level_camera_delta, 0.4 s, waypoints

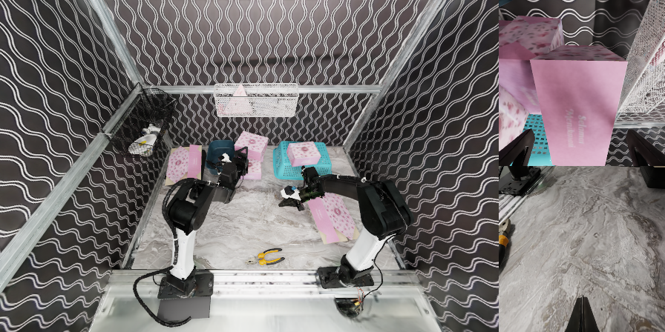R 148 718 351, -85 50 -17, -19 1 98, 0. L -17 628 580, 38 0 93, 0 -100 0, 93. Camera 799, 0 78 63, 100 0 0

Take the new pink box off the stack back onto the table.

R500500500 L507505516500500500499
